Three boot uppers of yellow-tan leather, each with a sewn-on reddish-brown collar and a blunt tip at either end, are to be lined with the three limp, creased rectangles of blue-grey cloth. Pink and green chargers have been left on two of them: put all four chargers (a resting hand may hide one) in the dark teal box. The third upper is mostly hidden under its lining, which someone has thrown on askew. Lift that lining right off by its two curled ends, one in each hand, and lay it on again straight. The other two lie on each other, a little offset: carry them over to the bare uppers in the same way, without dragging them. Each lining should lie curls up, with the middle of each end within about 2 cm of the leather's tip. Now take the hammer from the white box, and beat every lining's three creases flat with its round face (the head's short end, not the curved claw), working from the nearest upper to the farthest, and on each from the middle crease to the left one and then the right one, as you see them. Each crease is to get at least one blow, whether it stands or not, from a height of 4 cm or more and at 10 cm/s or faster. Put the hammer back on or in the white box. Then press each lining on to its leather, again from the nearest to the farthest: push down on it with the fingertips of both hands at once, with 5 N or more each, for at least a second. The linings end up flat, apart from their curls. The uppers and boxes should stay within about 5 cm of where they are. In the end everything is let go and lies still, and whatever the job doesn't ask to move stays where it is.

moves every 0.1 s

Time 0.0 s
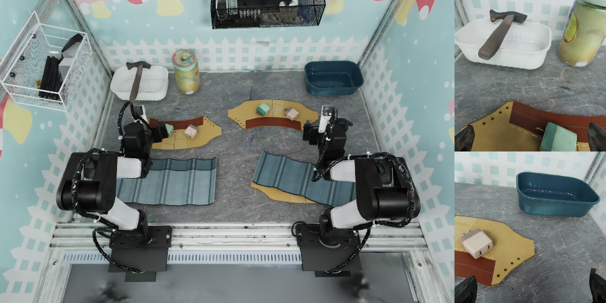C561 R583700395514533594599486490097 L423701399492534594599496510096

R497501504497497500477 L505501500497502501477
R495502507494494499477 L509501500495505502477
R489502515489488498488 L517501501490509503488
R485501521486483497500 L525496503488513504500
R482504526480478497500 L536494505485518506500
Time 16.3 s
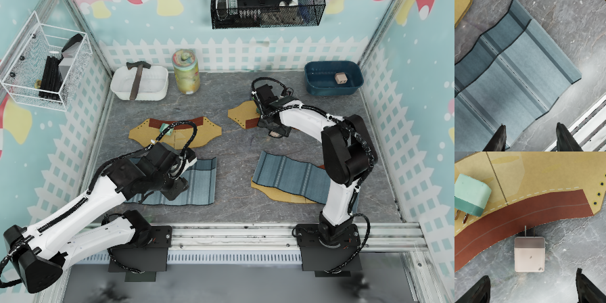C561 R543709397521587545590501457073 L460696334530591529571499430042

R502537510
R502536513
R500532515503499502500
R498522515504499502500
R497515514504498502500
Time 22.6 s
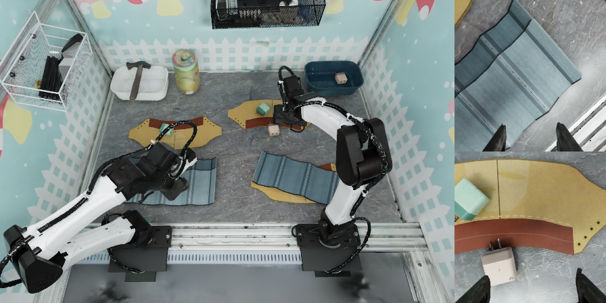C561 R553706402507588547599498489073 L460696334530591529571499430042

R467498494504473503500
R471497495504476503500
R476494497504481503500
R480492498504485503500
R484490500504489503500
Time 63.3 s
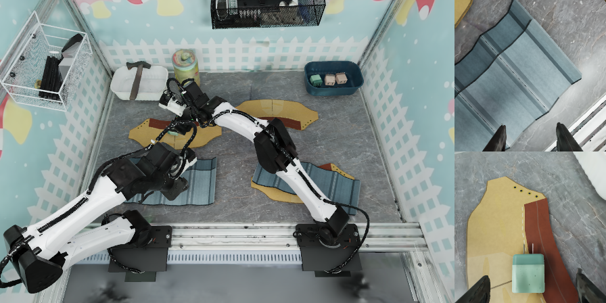C561 R443710402428566522530501595073 L460696334530591529571499430042

R493522498498500495500
R492523500499500495500
R493524501500500497500
R494525501
R496519500
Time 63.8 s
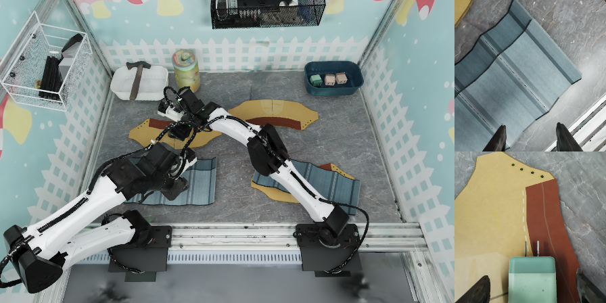C561 R441720402432570520530502595073 L460696334530591529571499430042

R495512502
R494501503503501502500
R494495504503501502500
R495496503
R496496502
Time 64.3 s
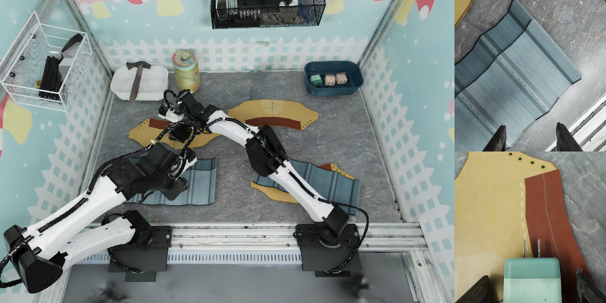C561 R441724402433571520530502595073 L460696334530591529571499430042

R496496501
R496495501
R496495501
R497495501
R498496502
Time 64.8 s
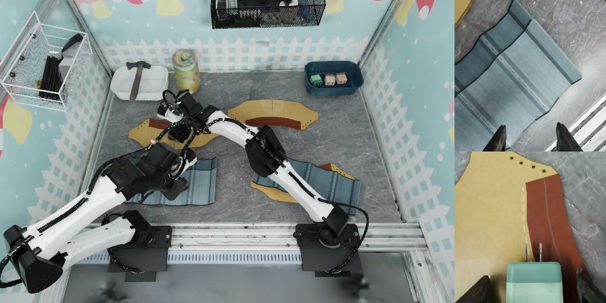C561 R440724402432571521530501595073 L460696334530591529571499430042

R500498502
hold
hold
hold
R501501500499500500460
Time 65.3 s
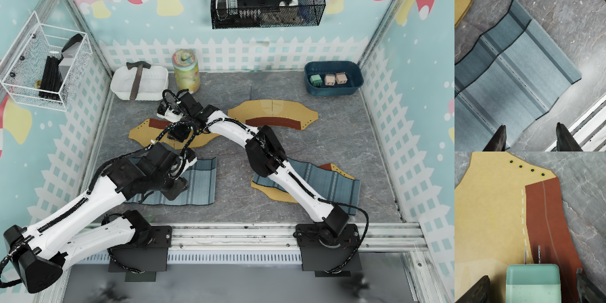C561 R439723402432570522530500595065 L460696334530591529571499430042

R501501500499500500460
R501501500499500500460
R501501500499500500474
R501500500499500500474
R500500500499500500474
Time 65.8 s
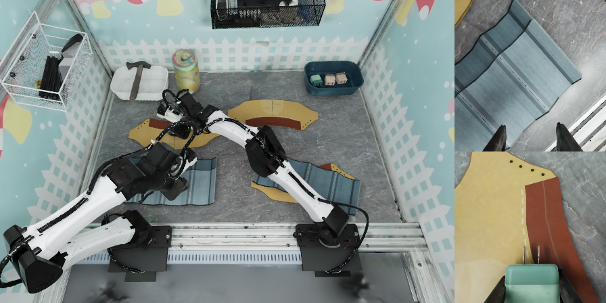C561 R439723402432570522531500595040 L460696334530591529571499430042

R502491498
R505481497
R510462495
R515443493
R521426498501501501490
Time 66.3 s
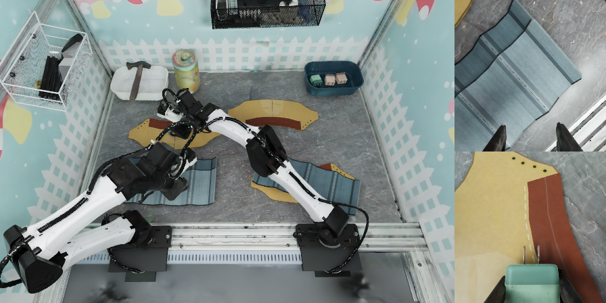C561 R441722401434572520531502595040 L460696334530591529571499430042

R525413506504502504490
R532422522506505506490
R538439533507507506490
R547458545508510507490
R551467553510512508490
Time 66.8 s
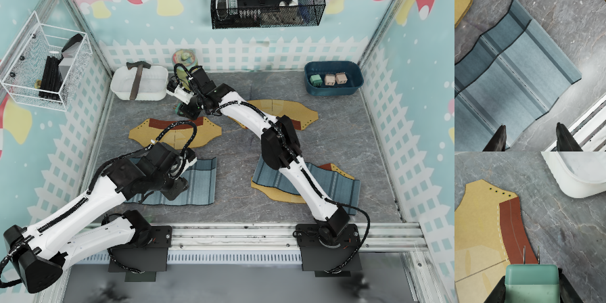C561 R454702412433568530540499592040 L460696334530591529571499430042

R556464557512514509490
R556452559515515512490
R560444555517516512490
R563441552517517512490
R568443545516518511490
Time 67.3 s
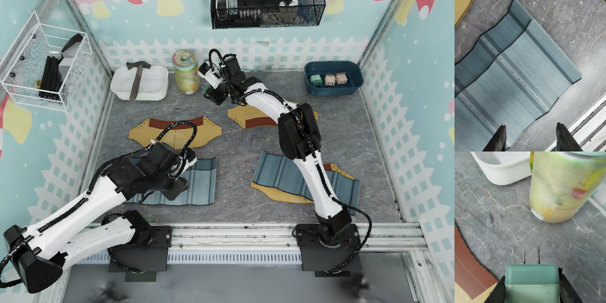C561 R479700434437561549559496581040 L460696334530591529571499430042

R571447541515519510490
R577453532512519508490
R579455527511519507490
R582457519509519505490
R583459513508519504490
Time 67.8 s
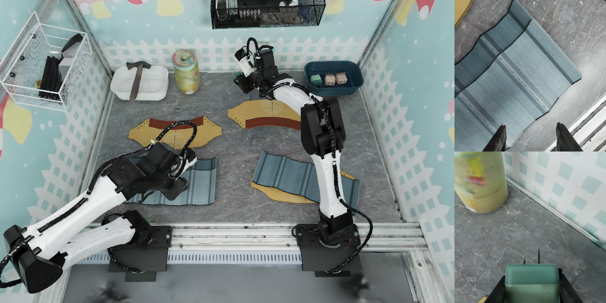C561 R511695445449555566577496563040 L460696334530591529571499430042

R583462505507518503490
R584466500505518503490
R584470495504517502490
R584472493502517501490
R584474495501517500490
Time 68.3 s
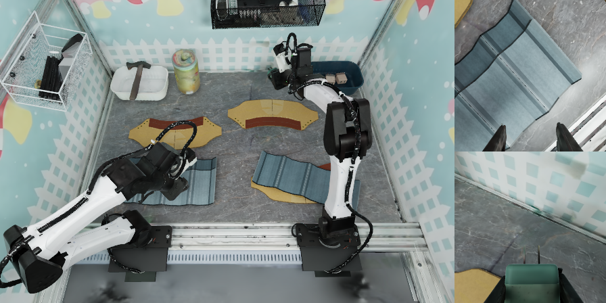C561 R542692446463556574589499546040 L460696334530591529571499430042

R584476498500517499490
R584481502499517499490
R583483506497517499490
R581480514498516499490
R580483521497516499490
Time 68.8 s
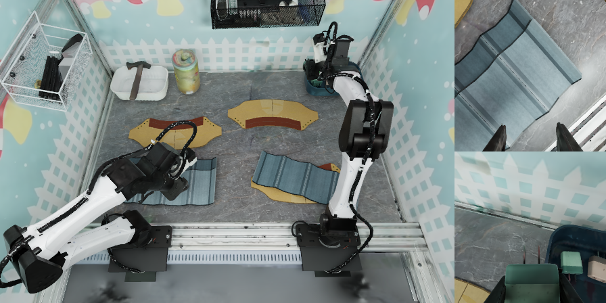C561 R576686450481558579597499524040 L460696334530591529571499430042

R575498520494515499490
R571510516490515499490
R559519511489513500490
R550523509490511500490
R534537504490508500490
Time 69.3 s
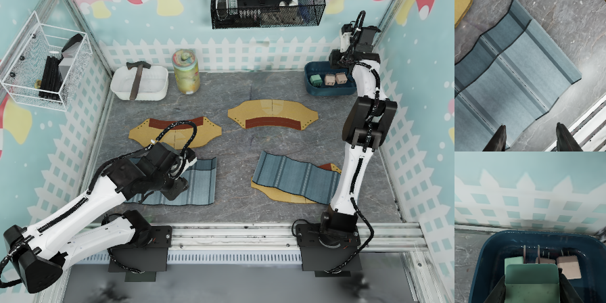C561 R605688462496562578600499505040 L460696334530591529571499430042

R523549503490505501490
R512556501490503501490
R507554502492502501490
R506541502495502500490
R506528503
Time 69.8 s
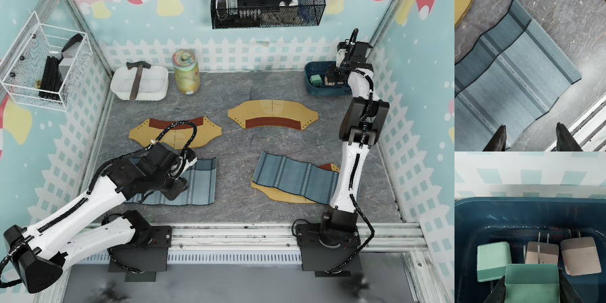C561 R608710462496572569600503503040 L460696334530591529571499430042

R506516505
R505512505503501498490
R504509503
R504508501
R504506500
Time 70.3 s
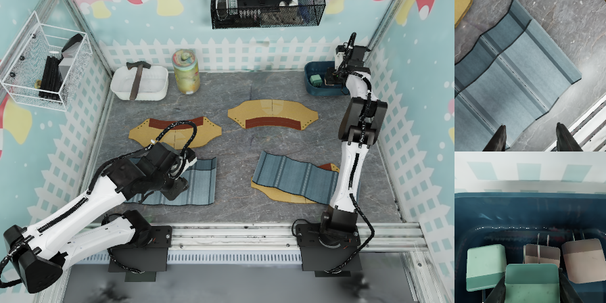C561 R608714463497571570600502503040 L460696334530591529571499430042

R504504500
R504504499
R503504499
R503504499
R503501499
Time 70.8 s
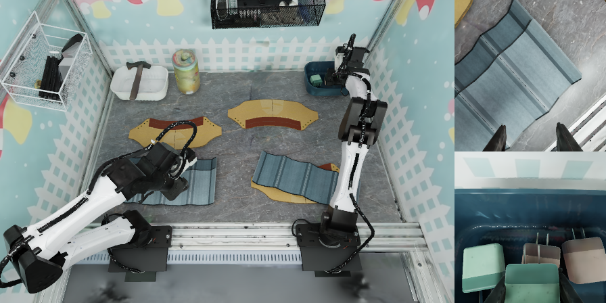C561 R609716463497571570600502502040 L460696334530591529571499430042

R502499500
hold
R501498500
R501497500
R501497500
R501497500
R500498500
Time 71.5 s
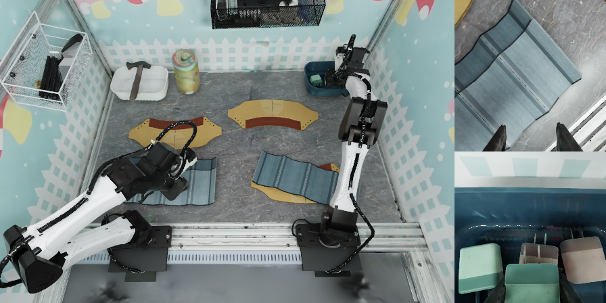C561 R609716463498571570600501502040 L460696334530591529571499430042

R500498500
R500498500
R500498500
R500498500
R500498500
R500498500
R500498500
R499498500
hold
R499498500
R500498500500500500514
R500498500500500500514
R499498500500500500512
R500498500
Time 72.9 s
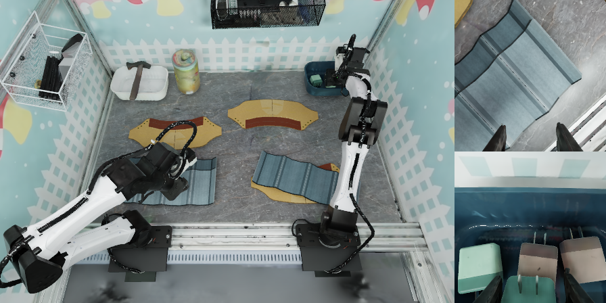C561 R609716463498571570600501502053 L460696334530591529571499430042

hold
hold
R500488499 L508501503499499500525
R499478498501500500500 L516502506497497500525
R500459497503500499500 L532502512496495499514
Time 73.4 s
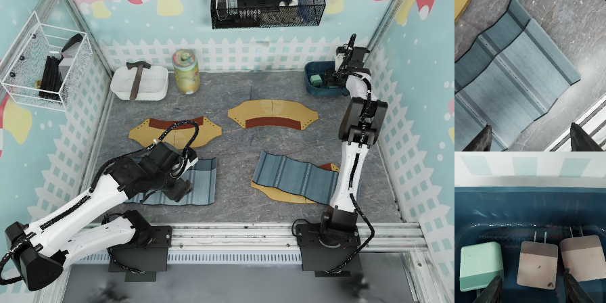C561 R609715463498572569600502502053 L462697334529592527572498431066

R500440495506500499500 L545502518494492498500
R500424492507500498500 L559501525494489496500
R500415489509501498500 L568501530493486495500
R500427476506501500500 L575501532492484494500
R499447464501502501500 L579501532491483493500
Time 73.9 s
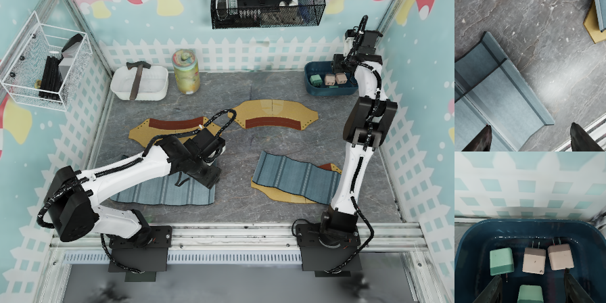C561 R609691458500567575600500501053 L484702344524595518580491440066

R499475445494503504500 L579502530490483494500
R498494433490504506500 L577504526488484494500
R496505422488504508500 L570505522488485495500
R495504419488504509500 L561506516488487497500
R494501419489504509500 L547507509488489499500
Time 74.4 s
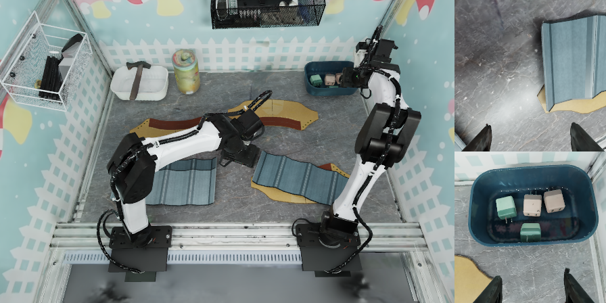C561 R610688433500576566600504495053 L512703357528595513588480456066

R493501419490504509500 L537507505489491500500
R492507417489504509514 L524508500490493502500
R491513416487504510514 L516508498492495502500
R490517416486504510508 L508507494494497503500
R489520416486503510500 L503506492495499503500
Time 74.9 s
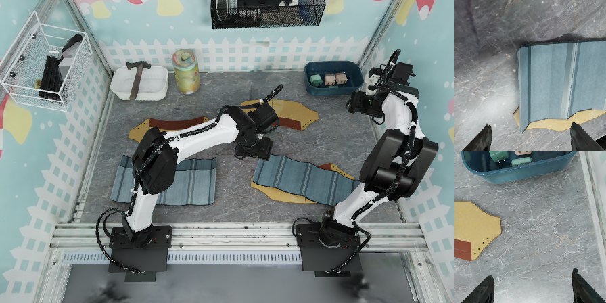C561 R610689397498584554598513484066 L523704361529595507591475466066

R488523415486503510500 L501505492496500503500
R488524415486502510500 L500506493497500502500
R488525415486501510500 L501507494497500502500
R486526415486500511500 L500507494498500502500
R485526415485500511500 L500507495498501502500
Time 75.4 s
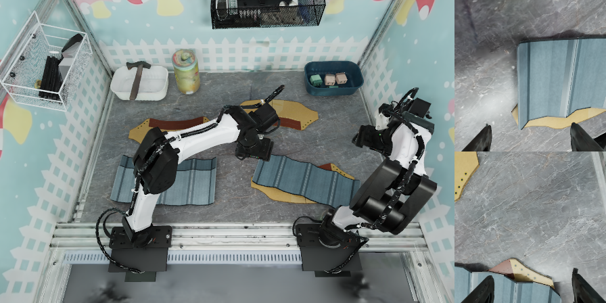C561 R611695367495591542595517474066 L523704360528596506591475467066

R483525416485499511500 L500504496
R482523423487498511500 L500502498
R481521429488497511500
R480518441490496511500
R480515450491495510500
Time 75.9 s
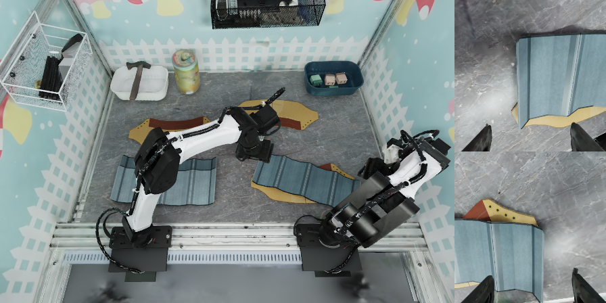C561 R611702339491595529591520464066 L523706359527596504591476467066

R481512463493495509500
R482510470494495507500
R484508481495495506500
R485506487496495506500
R486505492497496506500
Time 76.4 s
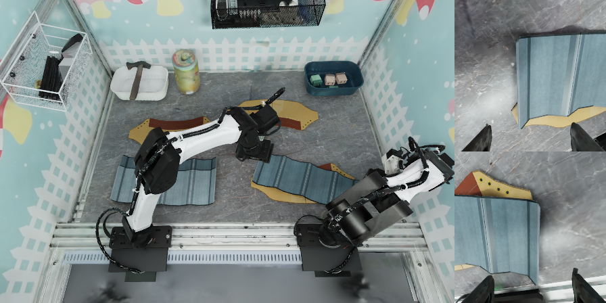C561 R610704330487596525591521465066 L523706359527596504591476467066

R487505493497497506500
R488505493497498505500
R488505493497498505500
R489505494498499505500
R492503496498499504500
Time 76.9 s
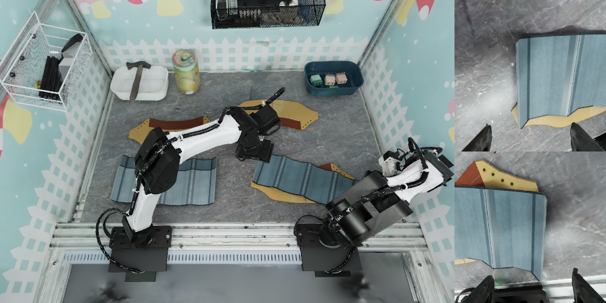C561 R607705328484596523591524466066 L523706359527596504591476467066

R496501498
hold
hold
hold
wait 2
R501510502 L500509501
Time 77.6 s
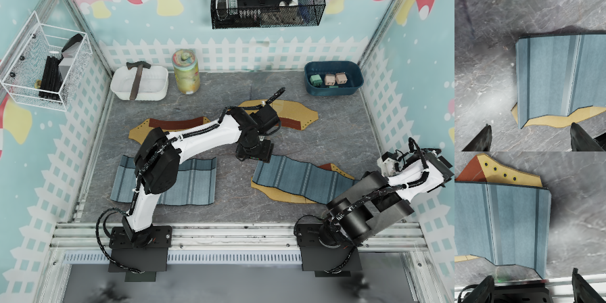C561 R606705328482596522591525466066 L523705359527596505591476466066

R500519503 L500519501
R500530504 L502530501
R501534506 L501540500
R503532509502501497500 L505540500
R504528511503501496500 L508536500
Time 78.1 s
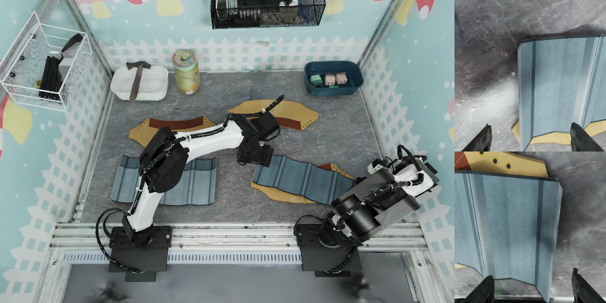C561 R604715327478596520590527467066 L524714359527596504591476466066

R506522512503502496500 L509528500
R506518512503502496500 L507523500
R506511510503503497500 L503517499
R505506508503502497500 L499512499
R505502506502502498500 L497509498
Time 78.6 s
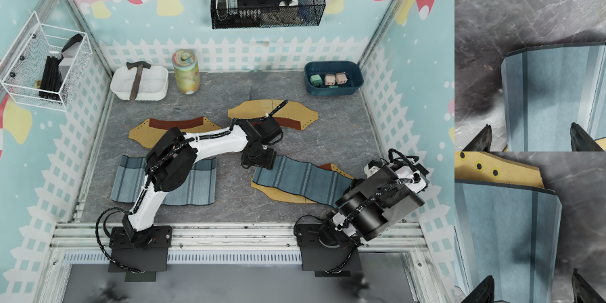C561 R604722329481596521591525467066 L528720360529596505590475465066

R503501505 L496508498
R501501504 L495509497
R501501504 L495509497
R500501503 L495508497
R500500502 L497504499
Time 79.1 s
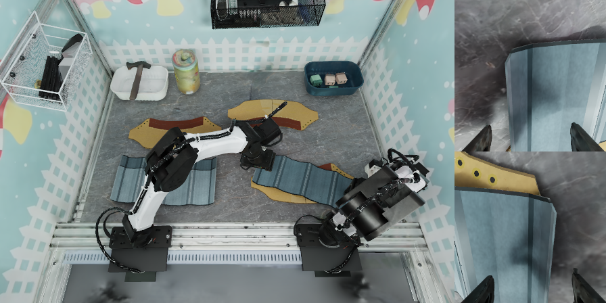C561 R605722330483596521591524466066 L527722359528596504591475466066

L499502500
hold
hold
hold
hold
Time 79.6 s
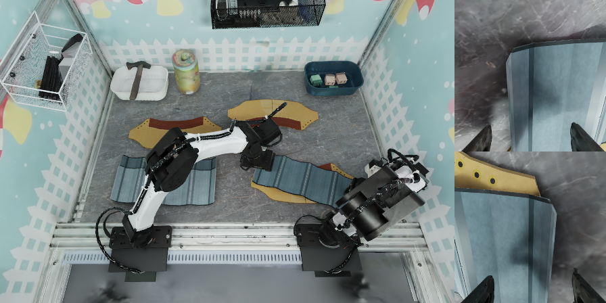C561 R605722330482596522591524466066 L527723359528596504591476466066

hold
R499500501500500500460 L499500500500499500460
R500500500500500500460 L499500500500499500460
R500500500500500500460 L499500500500499500460
R500500500500500500472 L500499500500500500472
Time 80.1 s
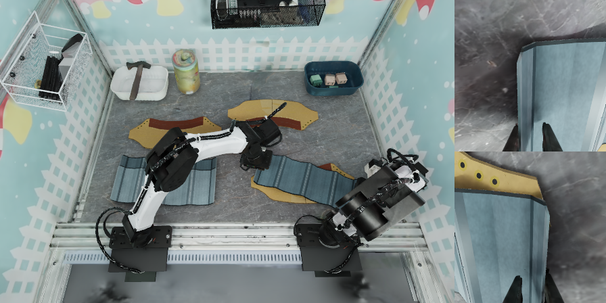C561 R605722330482596522591525466010 L527723359528596504591475467010

R500500500500500500482 L500498500500500500482
L500499501
hold
hold
R499491499 L502489500
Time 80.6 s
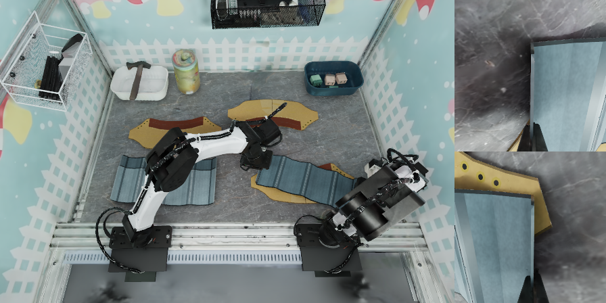C561 R604722331482596523590525466001 L527723359528596504591475466001

R497480500 L503478499
R496464501 L505462499
R496450502 L507449499
R497448503500498499499 L503445495500497499500
R496451503499496500499 L496448491499495500500
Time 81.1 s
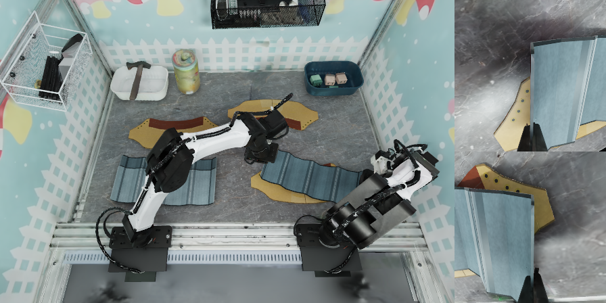C561 R605710332484596524591524466001 L531712360529596505590475466001

R495464508498490501499 L489458483499489501500
R497473514498486501499 L486463478499484501500
R500484518499483500499 L487471475499481500500
R503491520499483499499 L488480475499480500500
R505494521500483499499 L489487478500481500500
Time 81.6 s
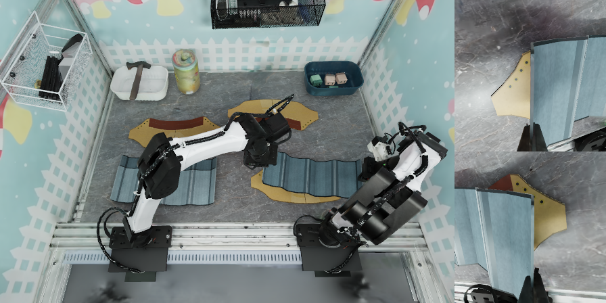C561 R603701339477596518595527483001 L528703351525596508596476484001

R507494523501483498499 L491489480501482499500
R508494520501486497499 L493488485501485498500
R507494517502488497499 L496485489502488497500
R507495510502493497499 L498485494502492497500
R506495506502495497499 L498486496502495497500
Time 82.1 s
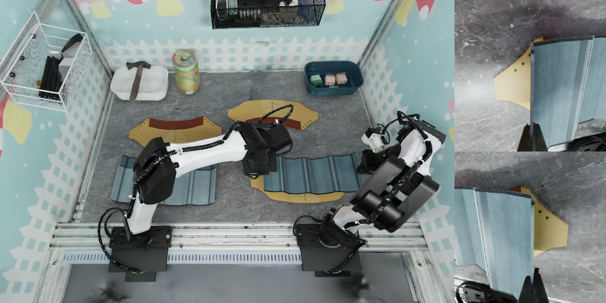C561 R603701344473595514596527496001 L526703346522597511597478498001

R506495504501497497499 L498487499502497498500
R506495504501498497499 L497487500502497498500
R506495504501498497499 L498486501502498497500
R505496503501498497499 L498486501501498497500
R504497502501499497499 L498488501501498498500
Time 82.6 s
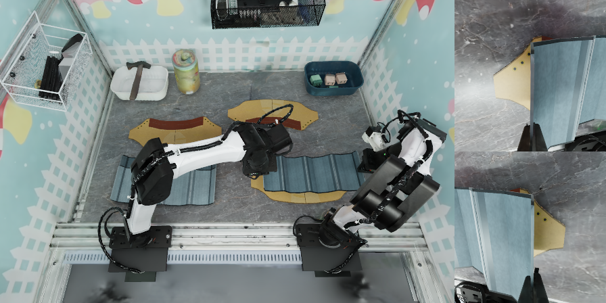C561 R604700345475596515597526498001 L526701346524596513597476499001

R503498501 L498493500
R502499500 L498498500
hold
hold
hold
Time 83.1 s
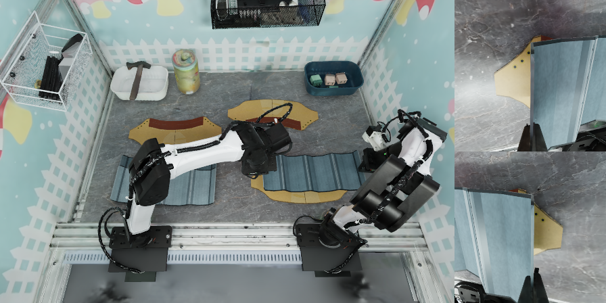C561 R605700345476596515597525499001 L525700345524596513597476500001

hold
hold
hold
R500509499 L501509501
R500518499 L501518501
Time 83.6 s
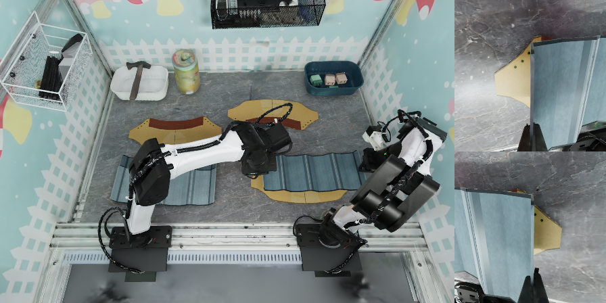C561 R605701346476596515597524499001 L525701345524596513597476500001

R500532497 L501532500500501500500
R499541496 L501541500
R502540498 L502539501
R505537501 L503536503
R507532501 L504533504501502498500
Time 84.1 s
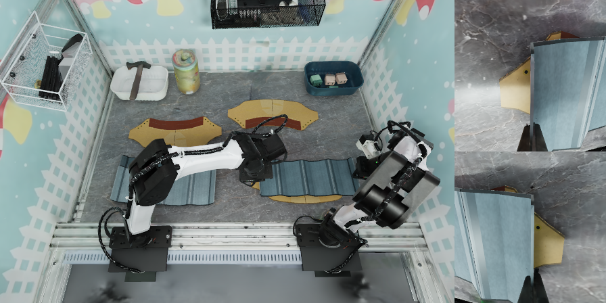C561 R605713345476596515597524500001 L524712344523596513597477500001

R506530500 L503532504
R504526498 L502531503
R502524498 L501530503
R501517497 L500525503
R500512496 L499520502499502502500
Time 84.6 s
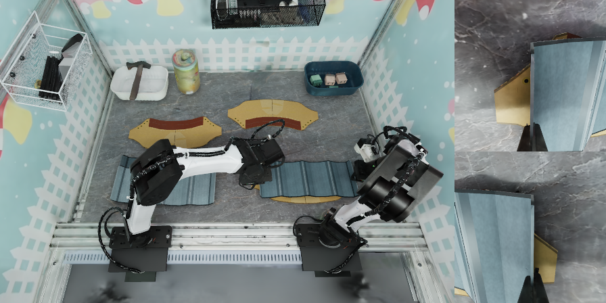C561 R607719346478596516597523500001 L525717345526595515596474501001

R499509495499502502499 L498517502499503502500
R498508495498502503499 L497517501499503503500
R497508494498501503499 L496517501499503503500
R497508494498501503499 L496517501498503503500
R496506494498501503499 L496515500499502503500
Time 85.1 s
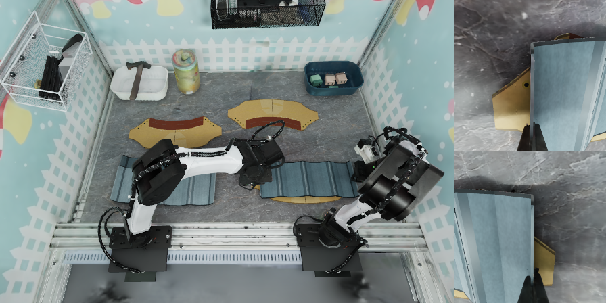C561 R607721345477596516597524499001 L525720345525596514597474500001

R497504496 L497510501499502502500
R498501498 L498503501
R499500499
hold
hold
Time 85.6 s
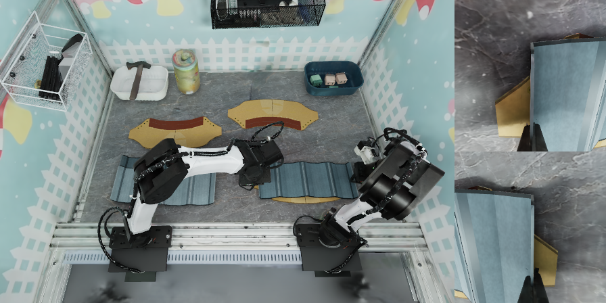C561 R606721345476596515597525498001 L524722345525596513597475499001

hold
hold
R499500499500500500540 L500500499500500500540
R499500499500500500540 L500500499500500500540
R499500499500500500535 L500500499500500500535
R499500500500500500511 L501499499500500500511
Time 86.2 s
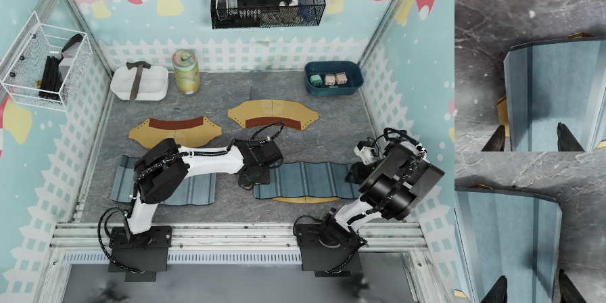C561 R606721345476596515597525499046 L524722345524596513597476498046

R499500500500500500505 L501499499500500500506
hold
L502498500
L502498500
R502490499 L500489499
R505480497 L497479497
